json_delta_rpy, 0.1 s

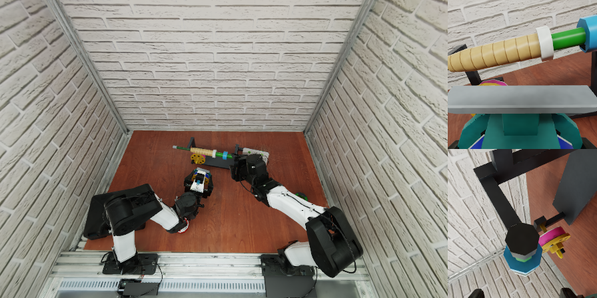R 371 -95 198, 78 50 -38, -49 11 -87, 56. L 333 44 136, 98 -19 -5, -19 -96 -21, 79. Camera -112 -58 881, 63 0 -78, 1 -100 0

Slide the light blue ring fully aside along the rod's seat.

{"right": {"position": {"x": 5.8, "y": 3.2, "z": -2.6}, "rotation": {"roll": 0.1, "pitch": -0.2, "yaw": -0.1}, "grip": 0.61}, "left": {"grip": 0.74}}
